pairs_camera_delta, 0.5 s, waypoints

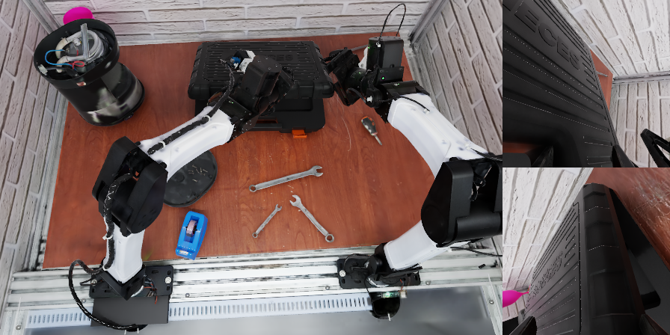R 206 -240 809, -39 -42 82, 54 62 57, 75. L 81 -225 800, 47 -52 71, 53 -47 -70, 43. Camera 856, 1 -35 -94

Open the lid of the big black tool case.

R: position x=-53 y=-58 z=-63 rotation rx=-3.0 ry=-7.3 rz=-7.5 grip=+1 | L: position x=+40 y=-55 z=-78 rotation rx=+5.4 ry=+7.9 rz=+4.3 grip=-1
